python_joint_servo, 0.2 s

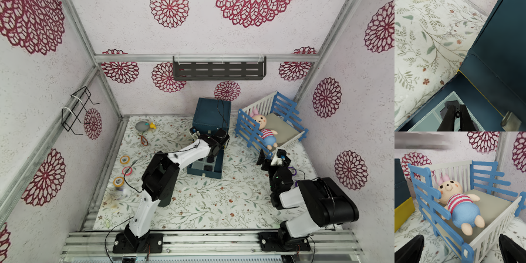R joints 6 90 9 78 15 2, 357 -311 143, 99 -15 -4, -15 -99 -1, 94. L joints -44 125 103 -49 -41 -75, 427 46 107, 63 29 -72, 56 -81 16, 6. Camera -116 62 882, 64 -1 -77, -1 -100 0
right.servo_j([0.100, 1.574, 0.164, 1.359, 0.263, 0.035])
right.gripper.move(0.094)
left.servo_j([-0.762, 2.183, 1.791, -0.850, -0.710, -1.311])
left.gripper.move(0.006)

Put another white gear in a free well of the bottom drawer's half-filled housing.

left.servo_j([-0.767, 2.300, 1.815, -0.870, -0.735, -1.299])
left.gripper.move(0.000)
